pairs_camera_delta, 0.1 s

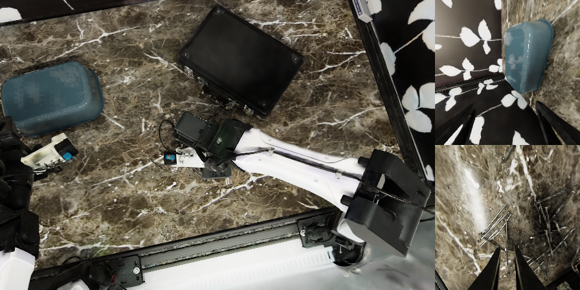R -18 40 710, -17 19 97, -7 -98 18, 22. L -420 -17 603, -28 -75 60, 12 59 80, 92. Camera 747, 1 -19 -98

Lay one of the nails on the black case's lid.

R: position x=+5 y=+6 z=+23 rotation rx=-1.0 ry=+1.7 rz=+0.2 grip=-1 | L: position x=+0 y=+0 z=+0 rotation rx=+0.1 ry=+0.0 rz=+0.0 grip=+1
